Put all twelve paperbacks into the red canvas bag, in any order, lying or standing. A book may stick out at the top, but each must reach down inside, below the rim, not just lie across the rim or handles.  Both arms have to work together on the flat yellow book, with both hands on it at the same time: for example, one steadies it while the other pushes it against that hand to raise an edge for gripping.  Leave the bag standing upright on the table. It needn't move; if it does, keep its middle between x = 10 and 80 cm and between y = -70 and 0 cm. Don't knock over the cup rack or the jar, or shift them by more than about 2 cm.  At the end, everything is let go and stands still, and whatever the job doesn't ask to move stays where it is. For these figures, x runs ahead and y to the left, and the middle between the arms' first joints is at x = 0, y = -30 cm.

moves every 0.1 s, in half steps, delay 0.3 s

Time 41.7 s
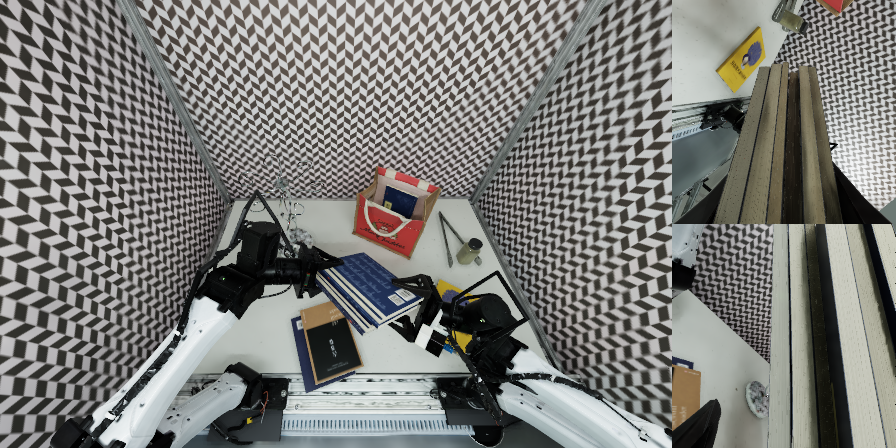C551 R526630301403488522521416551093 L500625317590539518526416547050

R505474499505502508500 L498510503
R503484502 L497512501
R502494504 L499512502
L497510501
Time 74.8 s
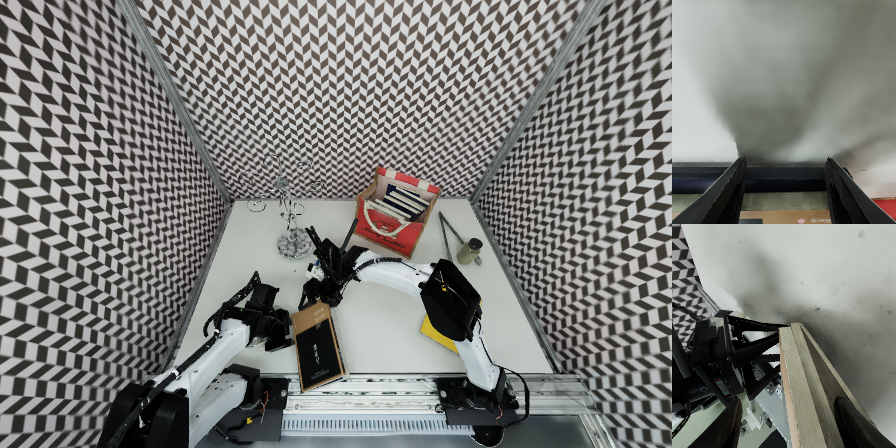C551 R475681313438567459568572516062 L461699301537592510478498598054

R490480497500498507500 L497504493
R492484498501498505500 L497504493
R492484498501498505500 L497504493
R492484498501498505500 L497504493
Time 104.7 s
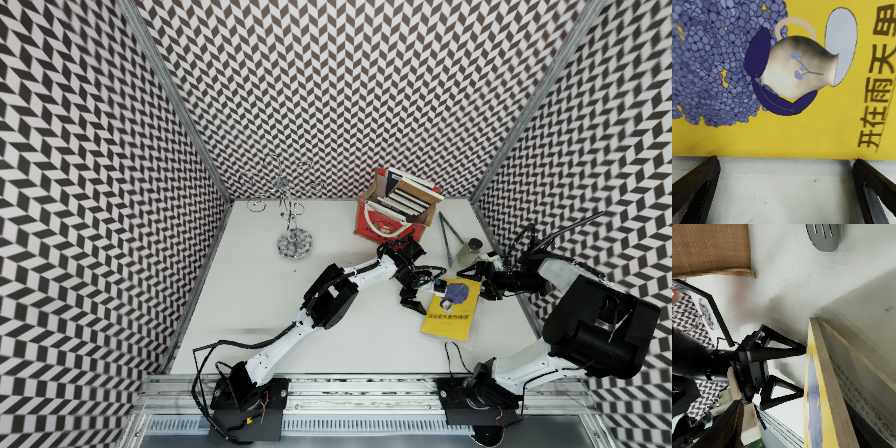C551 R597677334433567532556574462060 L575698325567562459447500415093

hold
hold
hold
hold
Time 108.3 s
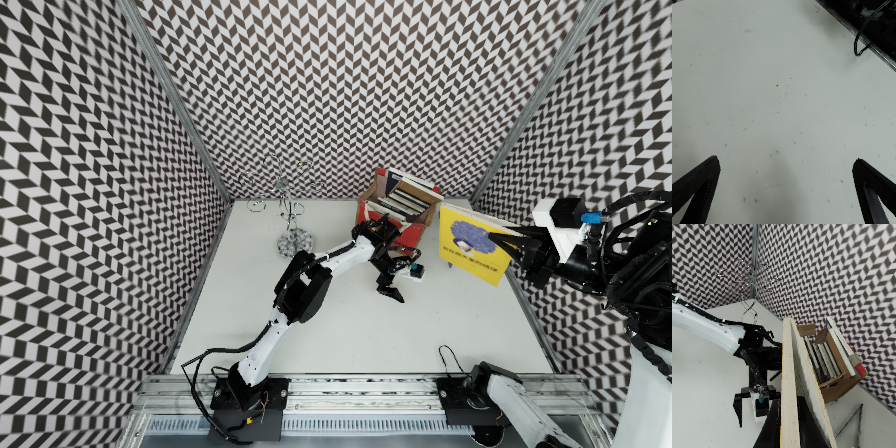C551 R567586316433526569565475572008 L555681329567561458446500416093

R457410638562494490493 L498510499
R475428655551500489493 L498510499
R488440656545504487493 L498510499
R504446652542508488493 L498508499
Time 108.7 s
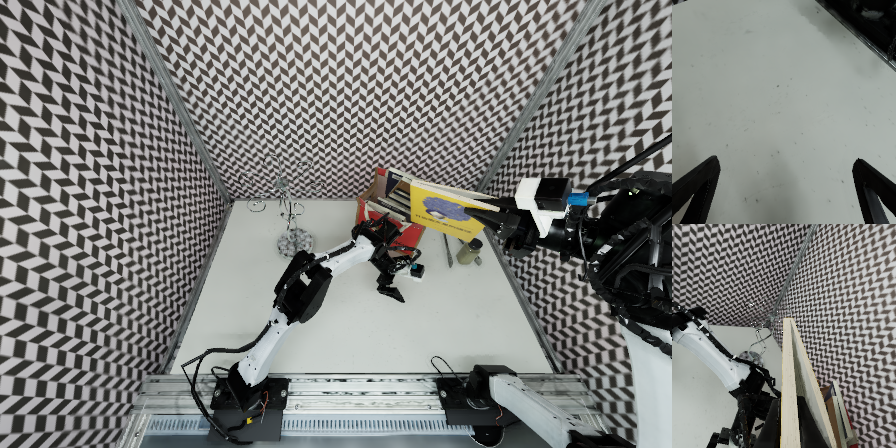C551 R553575324417513554544455578008 L555680329567561458446501416093

R509440636544506489493 L498506499
R515442623545506492493
R520452619542508492493
R524466612538512495493
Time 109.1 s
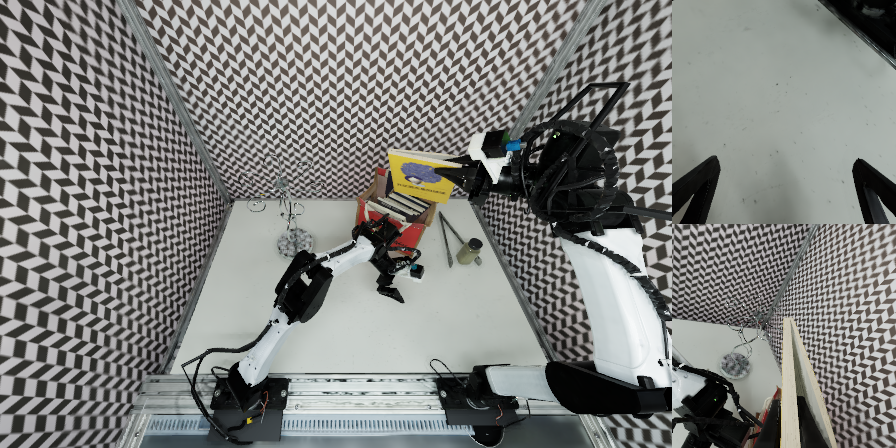C551 R549575351414515549537452579008 L555682329566561457446500416093

R527470607538514495493
R527472595537514497493
R527470586537516497493
R525462559535516496493
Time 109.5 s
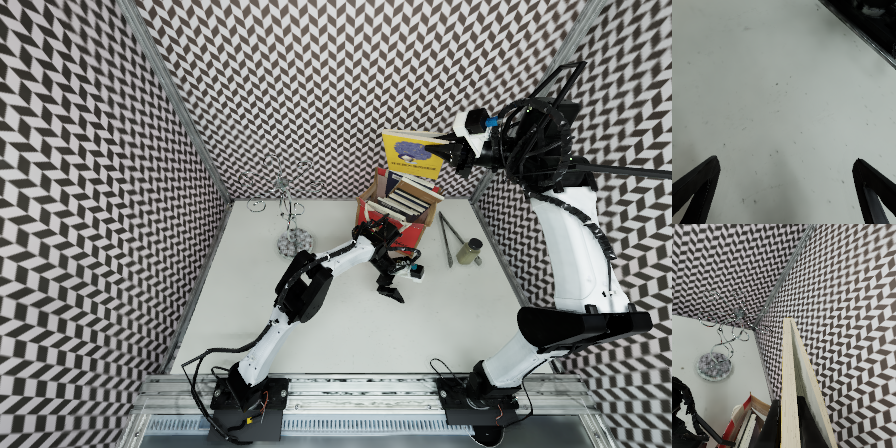C551 R549576369412513546533447578008 L555682329566561457446500416093

R527462544531520495493
R526464534528520496493
R526466530528520496493
R525466529528520496493
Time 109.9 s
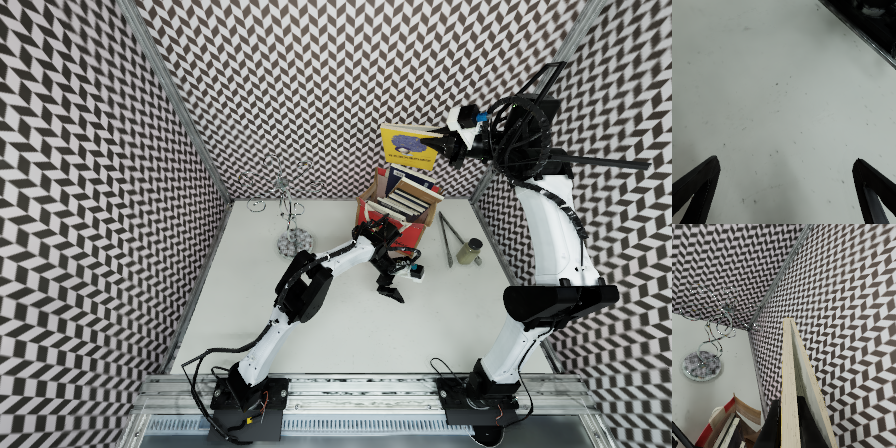C551 R549577378411511545532444577008 L555682329566561457446500416093

R524466531528522496493
R523468528525520497493
R517474522520516498493
R510480515515512498493
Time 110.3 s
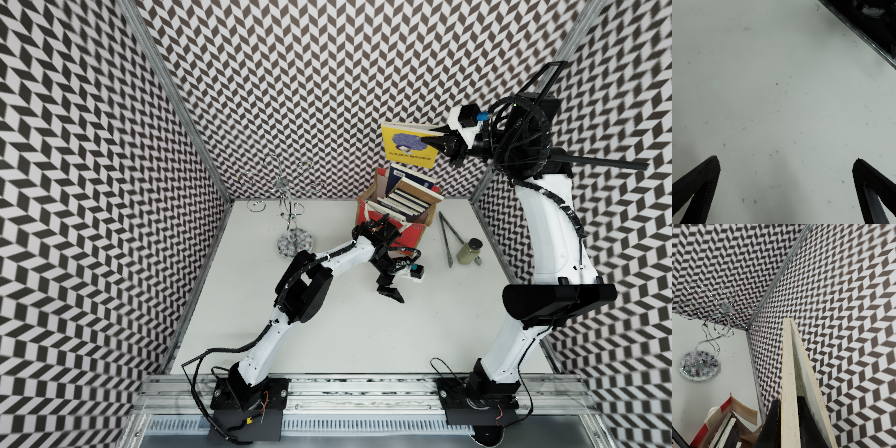C551 R550577379412510546532442575008 L555682329566561457446500416093

R505484508510508499493
R501490503505504499493
R498494499
R498496496
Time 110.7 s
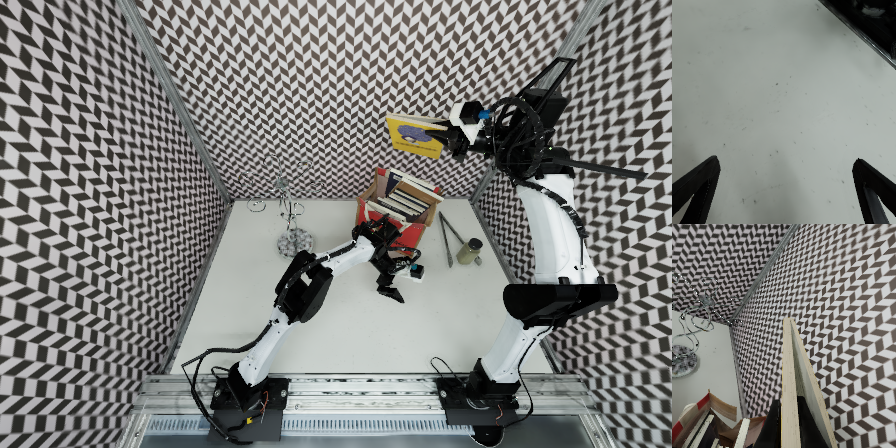C551 R552574382415507552536436568008 L555682329566561457446500416093

R499496495
R499496495
R499496495
R498496496
R499498497
hold
R502508501
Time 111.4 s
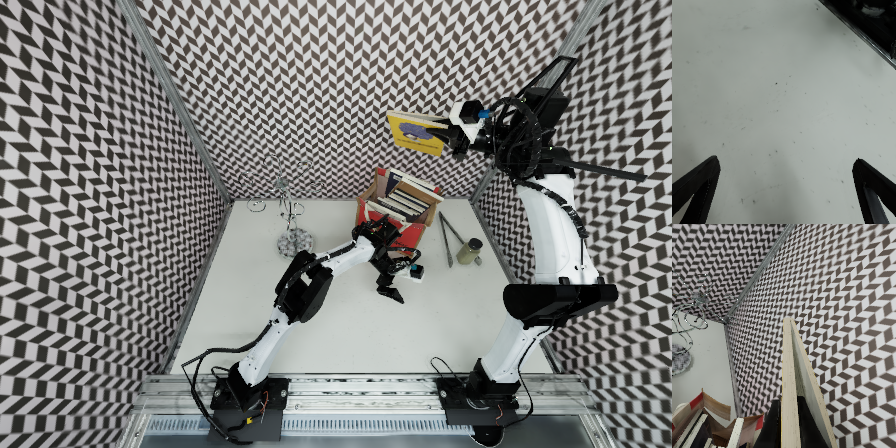C551 R553573383416507554537434566008 L554682328566561457446500416093

R499508502
R499508502
R499506502
R501506503
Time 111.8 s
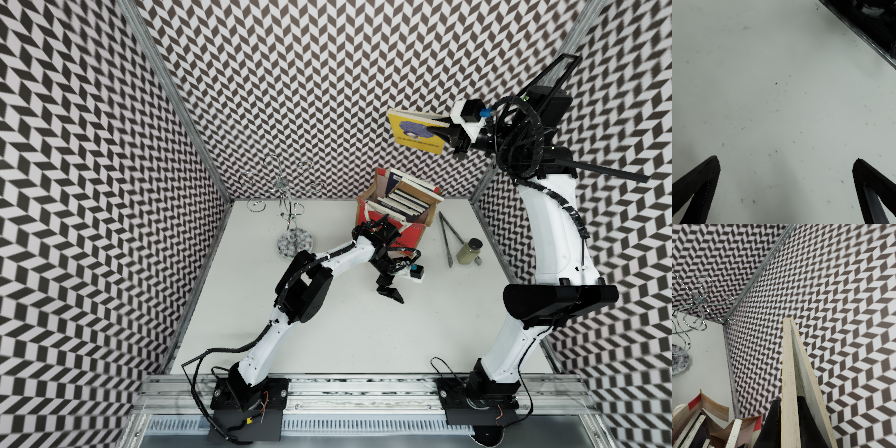C551 R553572382416506554537434565008 L554682328566561457446500416093

R501504503
R501504503
R501504503
hold
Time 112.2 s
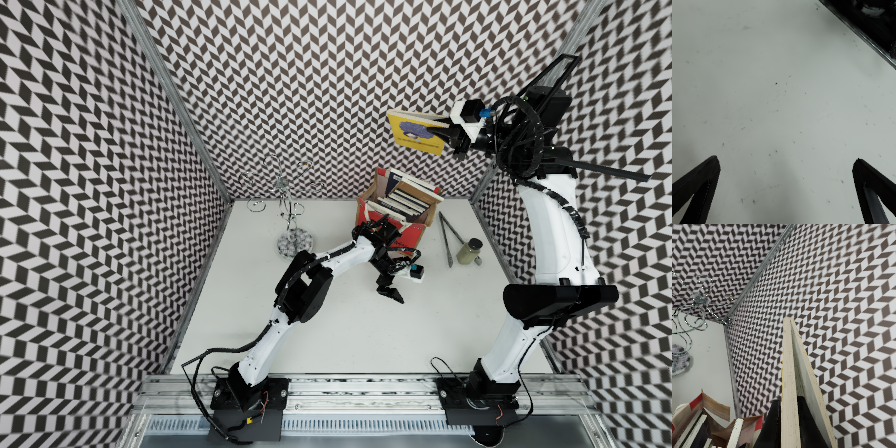C551 R553573382416507554537434566008 L554682328566561457446500416093

hold
R503512514490504505493
R506522525482508510493
R506544541471512513493
R506560552464516513493
R502566555464518513493
R500574554465518512493
R493578547473512507493
R486574538481508505493
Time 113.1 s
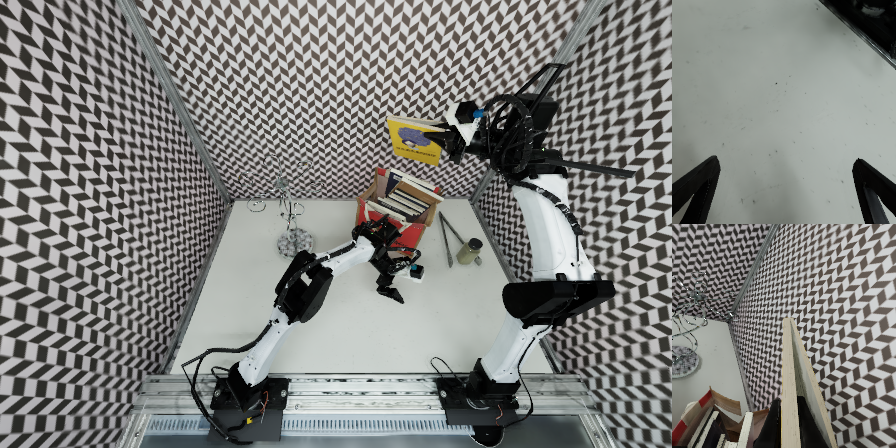C551 R554580387418511557543445572008 L554682328566561457446500416093

R490566529490504505493
R495560520496502507493
R500548512
R501528503509500505493
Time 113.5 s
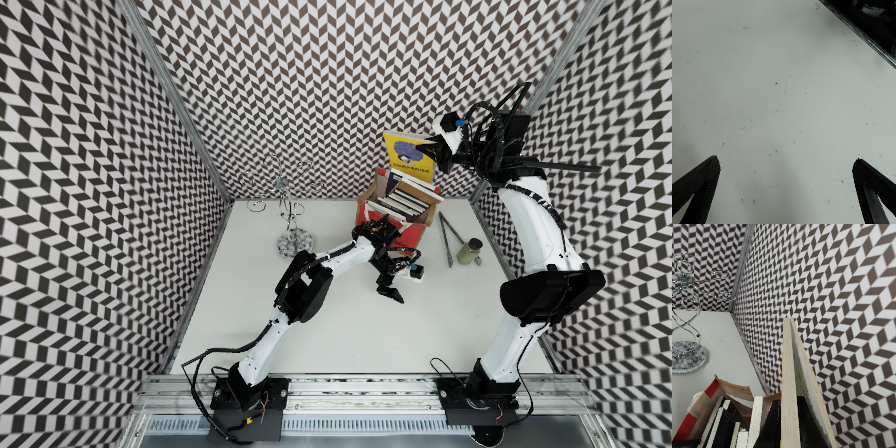C551 R554594394422519560549459577008 L554682328566561457446500416093

R504504498514500504493
R506496494511498504493
R506496494509498505493
R504508500507496504493
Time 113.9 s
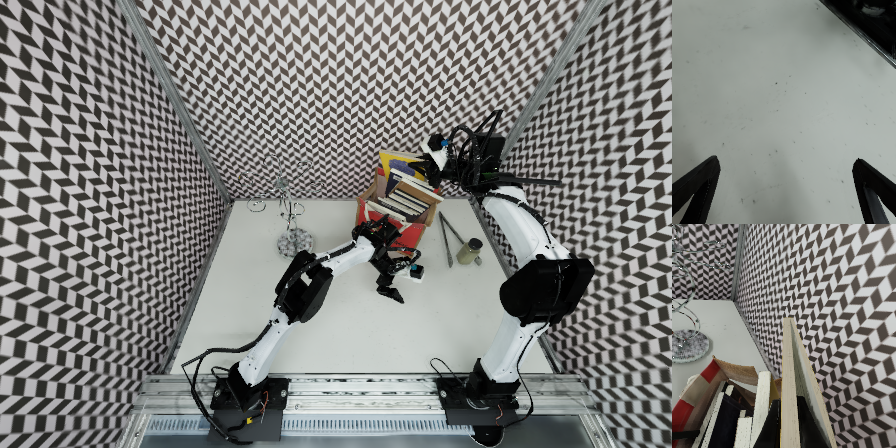C551 R554611398423522559550464579008 L554682328566562457446500416093

R504516505505498503493
R504524509
R507530511
R508536514500500500493
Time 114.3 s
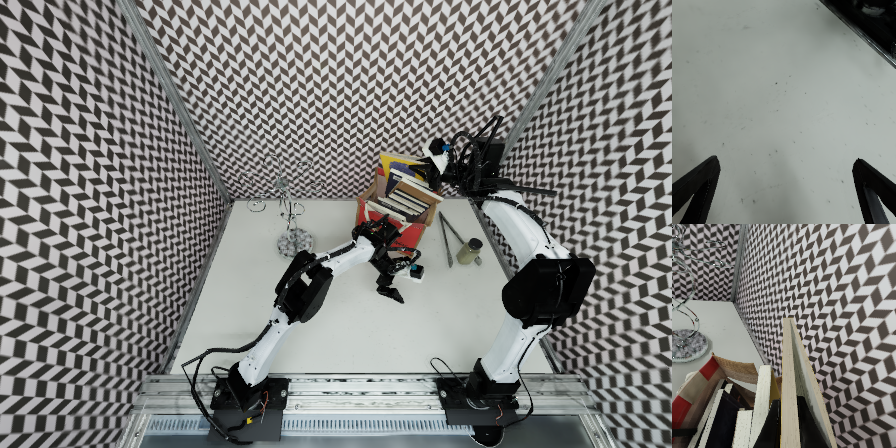C551 R555612398422520559550463578008 L554682328566562457446500416093

R504536512
R504534512
R506534513
R506534513495502497493
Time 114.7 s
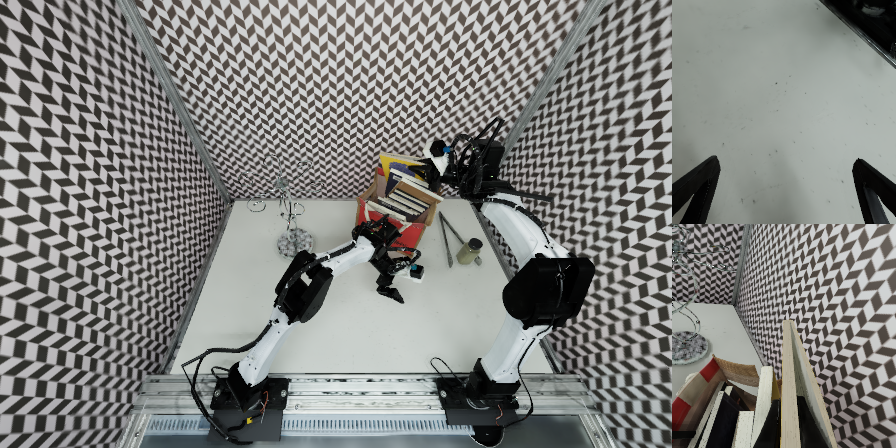C551 R554612398420517558549462578008 L554682328566562457446500416093

R506534513495502497493
R506534513495504497493
R506534513
R504532512
R506532513495504497493
R506532513494504499493
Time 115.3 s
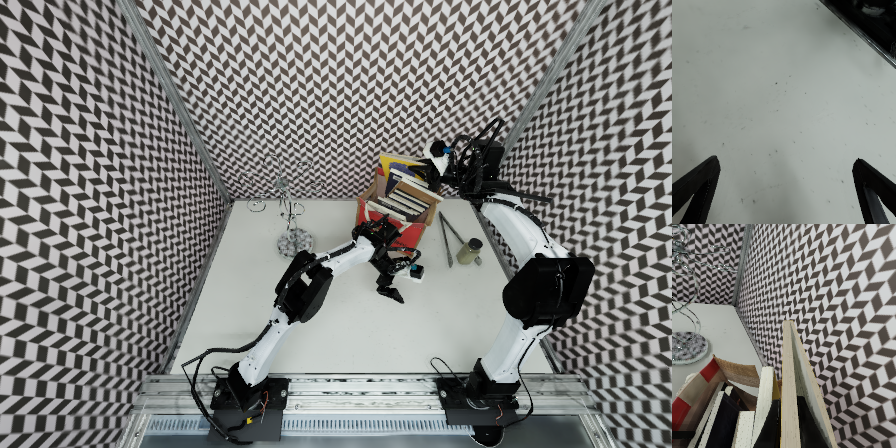C551 R554613397420517558549462578008 L554682328566562457446500416093

R506530513494504499493
R506530513494504499493
R506530513494504499493
R506530513492504498493
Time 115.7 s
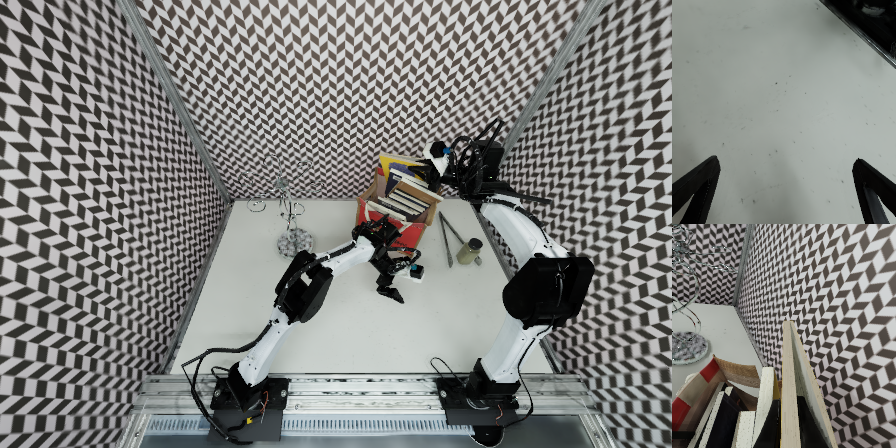C551 R554613397420516558548461578008 L554682328566562457446500416093

R506530513492504498493
R506528513492504498493
R506530513492504498493
R506528513492506498493
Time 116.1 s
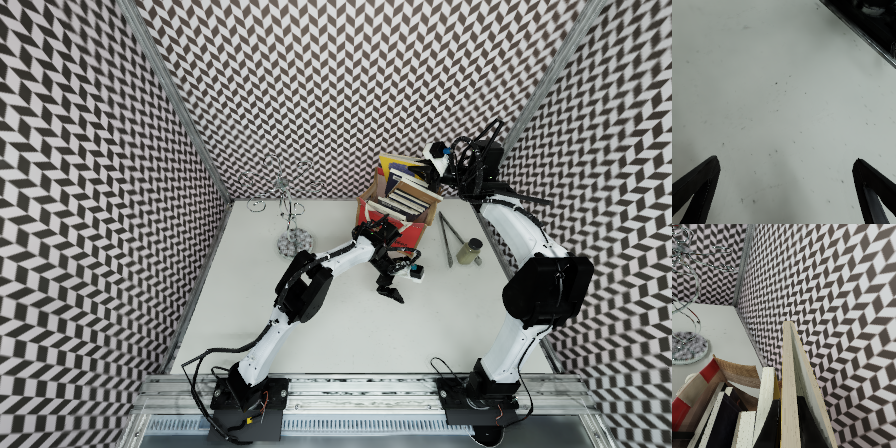C551 R554613397420516557548461578008 L554682328566562457446500416093

R506528513492506498493
R507528511492506498493
R502516504497502498517
R499502495500500500517
R498506492500500500513
R496498484
R500498477492500502500
R507496469489498503500
R519492457486498503500
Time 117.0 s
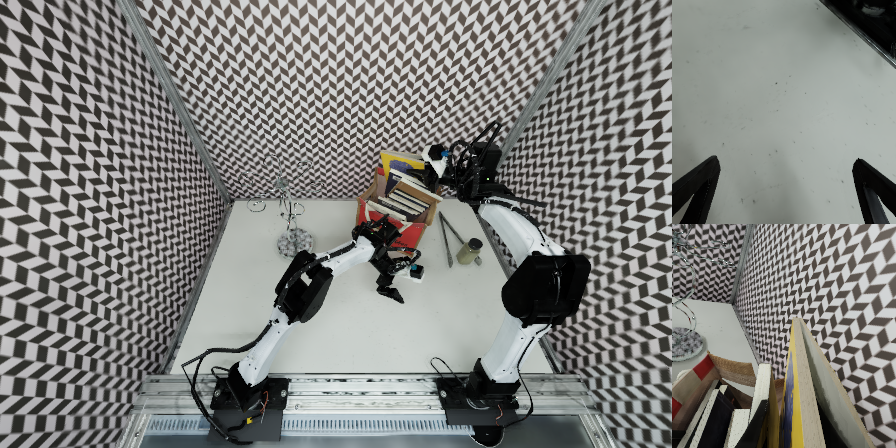C551 R554614399420515558547457577023 L554682328566562457446500416093

R532488447486498503500
R552476436486498503500
R560454427490498505500
R556428415494496506500
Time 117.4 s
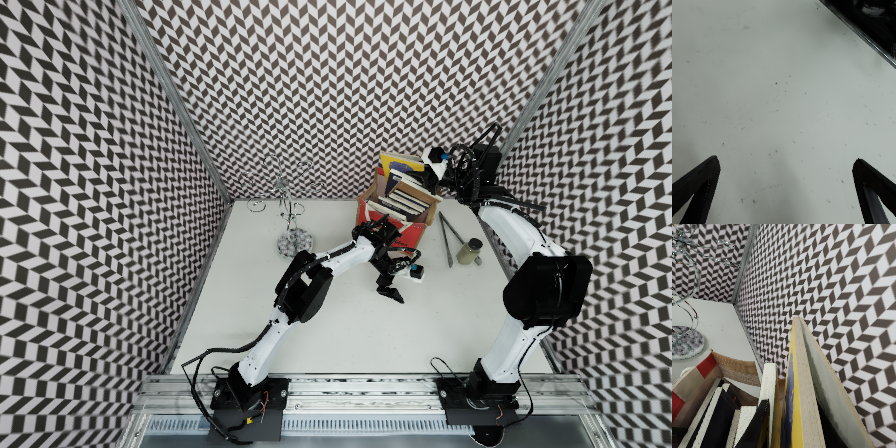C551 R555616397420516557547457577023 L554682328566562457446500416093

R552410405497494505500
R536396401501490505500
R523390399501488505500
R510388410506490506500
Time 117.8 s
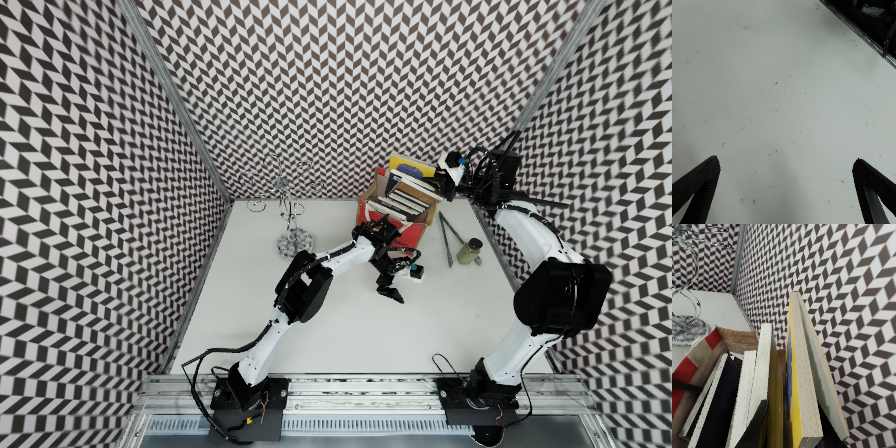C551 R567618393423520560550462577023 L554682328566562457446500416093

R500390418509490505500
R487412432506490506500
R481428442503488507500
R479442450500490507500
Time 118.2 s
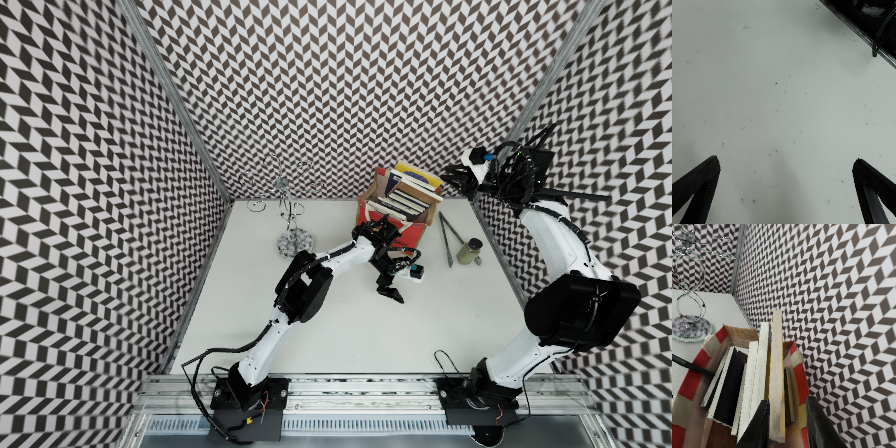C551 R576609385424520561551461576023 L554682328566562457446500416093

R479444453500490507500
R480444455503490507500
R480442455503490507500
R483446459504492505500
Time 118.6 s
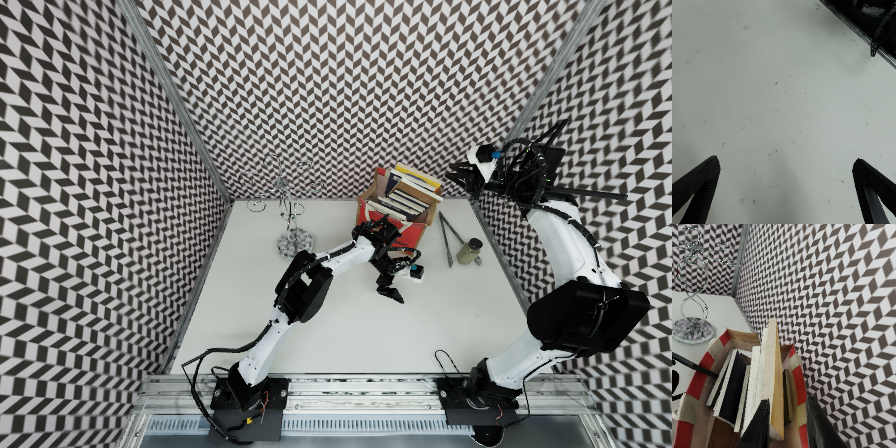C551 R576606383423519561551460576023 L554682328566562457446500416093

R486458468502494504500
R491482483
R498504499495500504500
R502516508493502503500
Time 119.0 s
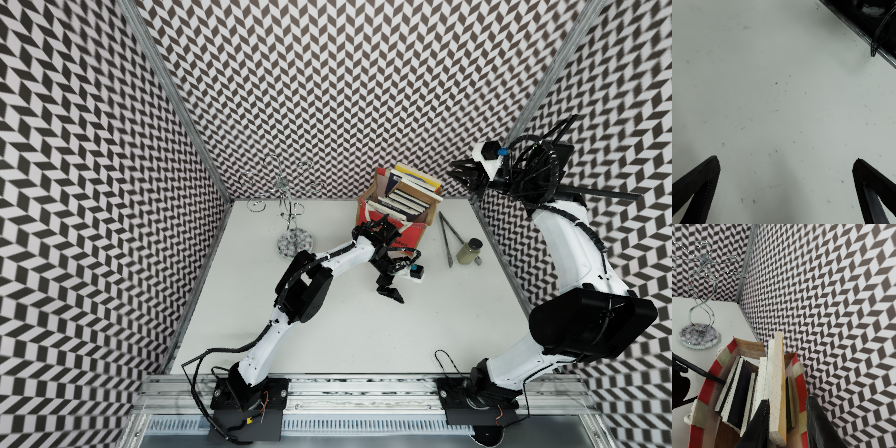C551 R574600379421517559549458577023 L554682328566562457446500416093

R501516510
R501516510
R504516509
R504512509
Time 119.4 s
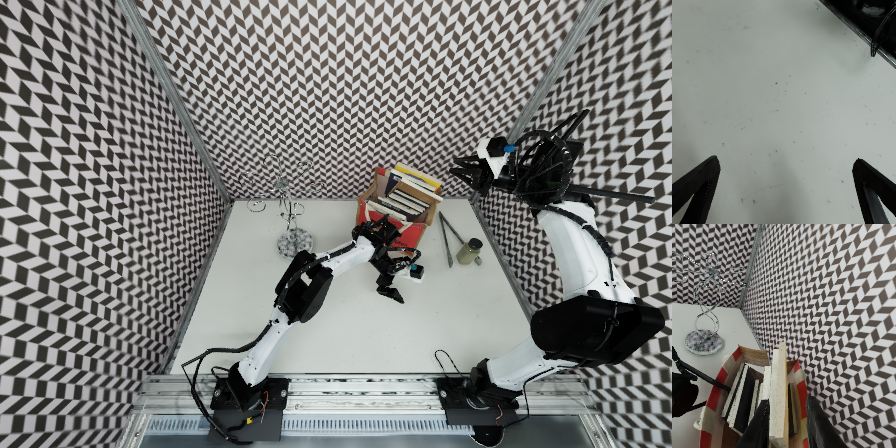C551 R574597377420515558548459578023 L554682328566562457446500416093

R504508509
R503504507
R503506507
R503506507
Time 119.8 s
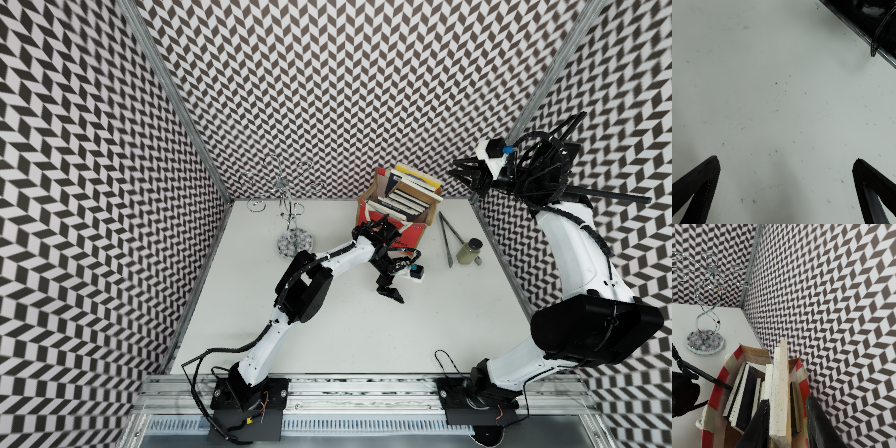C551 R574598377420516558549461578023 L554682328566562457446500416093

R501506505
R502504504
hold
hold
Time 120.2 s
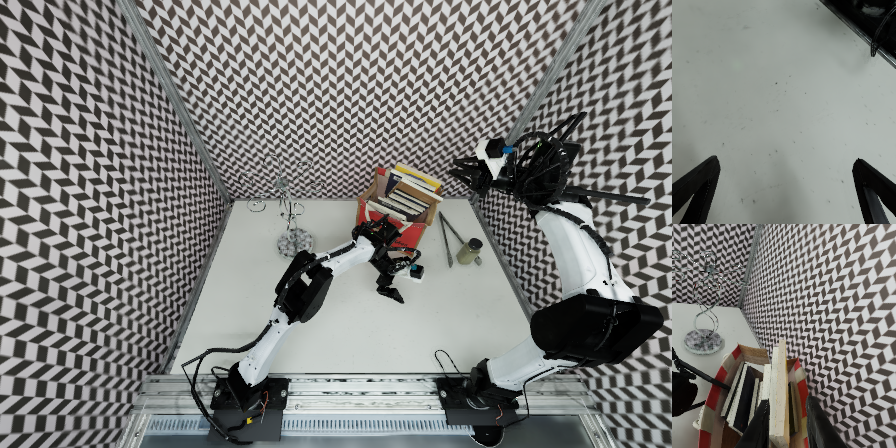C551 R574598377420516558549460578023 L554682328566562457446500416093

hold
L497494493501498498500
L493490484
L482478464
L479458453506498494500
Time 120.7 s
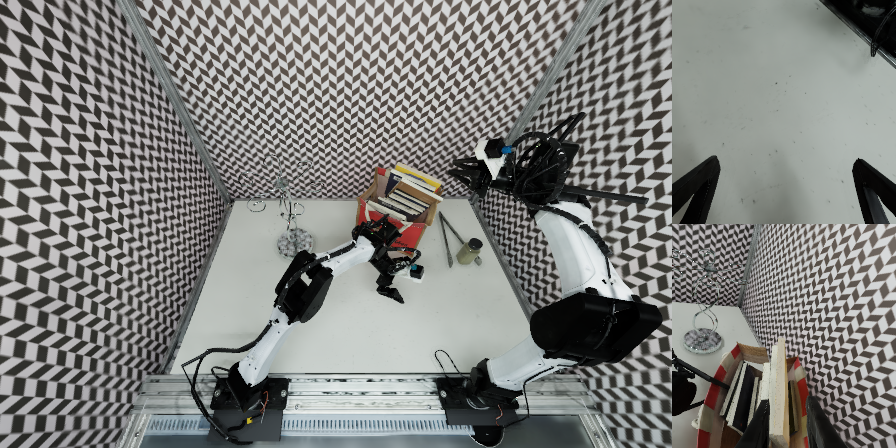C551 R574599378421516559549460577023 L554682328566562457446500416093

L474446438507498492500
L474444431507500492500
L475454436506500494500
L476466443
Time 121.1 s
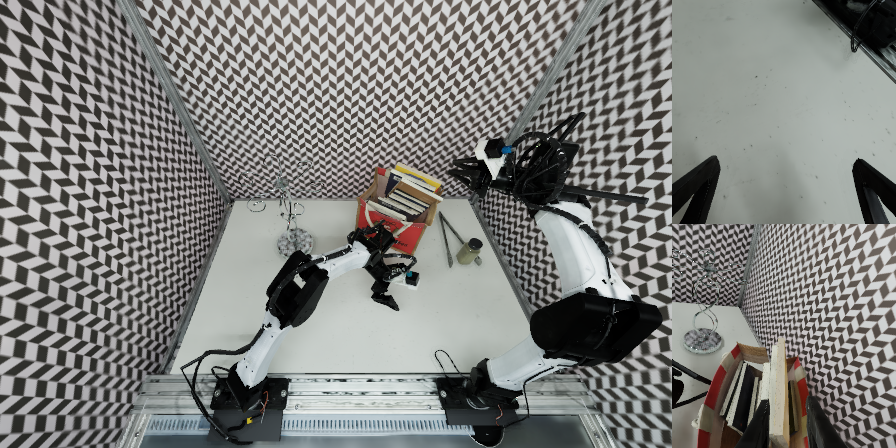C551 R574599378421516559549460577023 L549682322565562457447497415093

L487480467
L498488487
L508492502
L505496503
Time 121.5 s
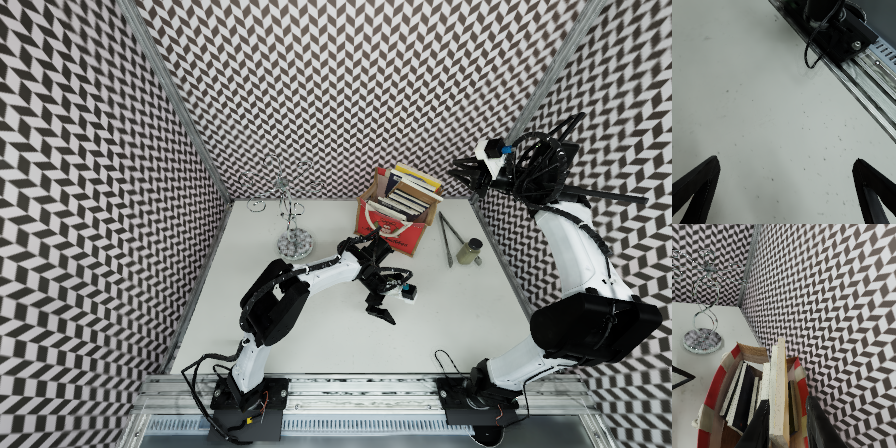C551 R574599378421516559549460577023 L544676310566562457446499416093

L504496500
L504496500
L503496499
L501496498
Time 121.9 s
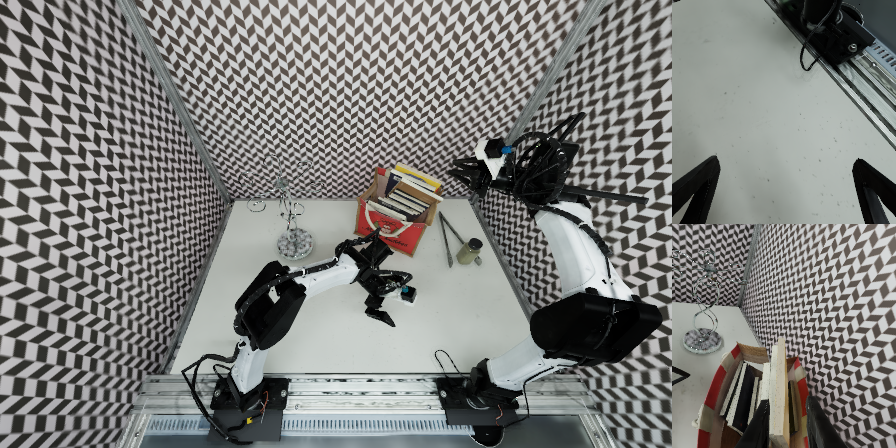C551 R574599378421516559549460578023 L544675310566562458446500416093

L501496498
L500496500
L500496500
hold
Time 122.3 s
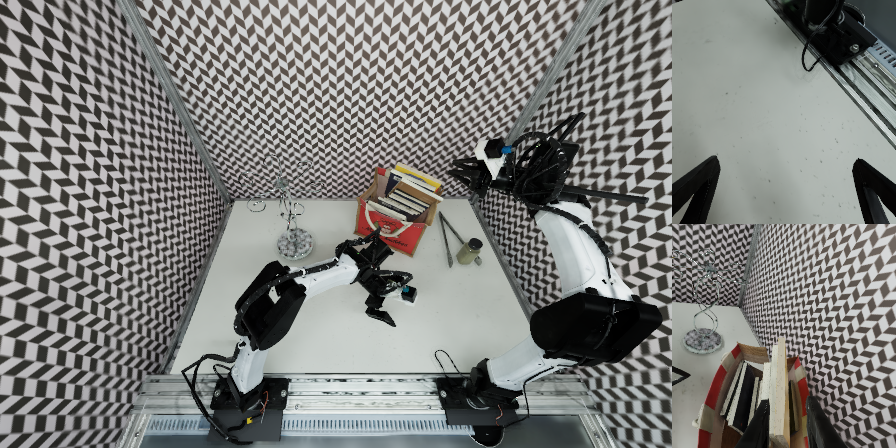C551 R574599378421516559549461578023 L544675310567562458447500415093

hold
hold
hold
hold
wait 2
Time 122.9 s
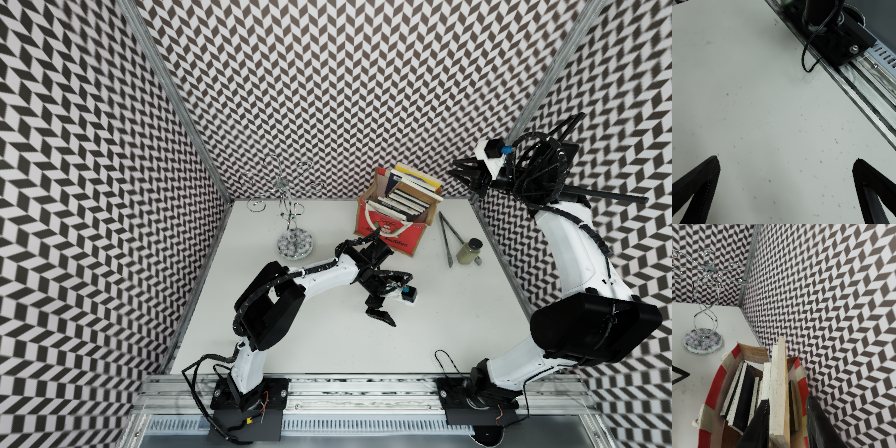C551 R574599378421516559549461578023 L544675310567562458447501415093

hold
hold
hold
hold
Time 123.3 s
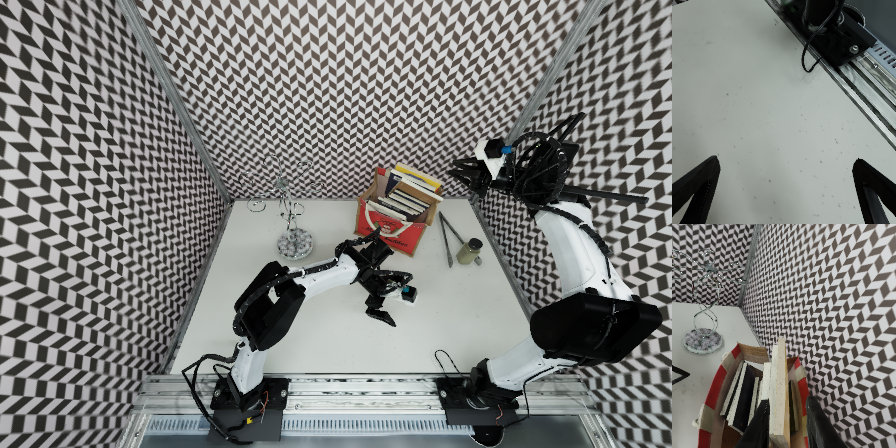C551 R574599378421516559549461578023 L544675310567562458447501415093

hold
hold
hold
hold
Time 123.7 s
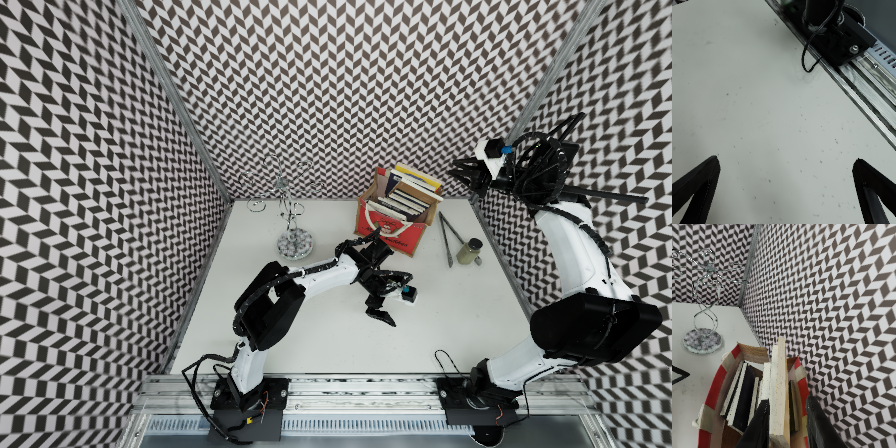C551 R574599378421516559549461578023 L544675310567562458447501415093

done
